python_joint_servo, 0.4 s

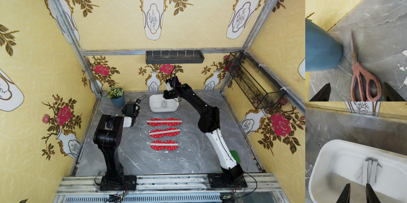R joints 26 150 148 -50 -7 14, 568 -2 120, 50 38 -78, 31 -92 -25, 23. L joints -9 109 53 21 -19 30, 484 279 71, 81 21 -54, -19 -79 -58, 73. Camera -124 100 851, 66 0 -75, -2 -100 -2
right.servo_j([0.449, 2.619, 2.576, -0.865, -0.124, 0.253])
right.gripper.move(0.023)
left.servo_j([-0.161, 1.908, 0.921, 0.366, -0.336, 0.528])
left.gripper.move(0.073)

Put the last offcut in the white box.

right.servo_j([0.325, 2.017, 1.756, -0.702, -0.198, 0.143])
right.gripper.move(0.065)
left.servo_j([-0.212, 1.627, 0.941, 0.079, -0.418, 0.472])
left.gripper.move(0.074)
